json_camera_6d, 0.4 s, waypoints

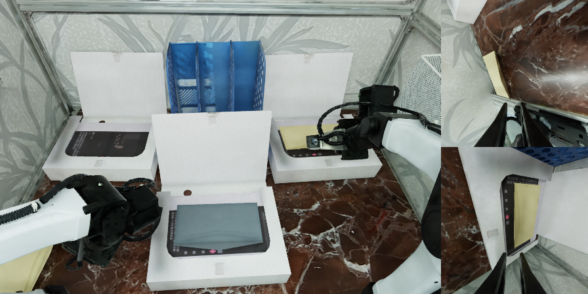R 324 -10 782, -5 11 99, -6 -99 11, 22. L -293 211 605, -56 40 73, 76 60 25, 21. Camera 707, 1 -68 -73
{"right": {"position": [0.324, -0.010, 0.782], "rotation": [-0.997, 0.052, -0.058, -0.058, -0.992, 0.111], "gripper": 0.022}, "left": {"position": [-0.293, 0.211, 0.605], "rotation": [0.339, -0.690, 0.639, 0.757, 0.604, 0.250], "gripper": 0.021}}

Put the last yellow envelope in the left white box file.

{"right": {"position": [0.324, -0.010, 0.782], "rotation": [-0.997, 0.052, -0.058, -0.058, -0.992, 0.111], "gripper": 0.022}, "left": {"position": [-0.378, 0.222, 0.632], "rotation": [0.067, -0.724, 0.687, 0.794, 0.455, 0.403], "gripper": 0.022}}
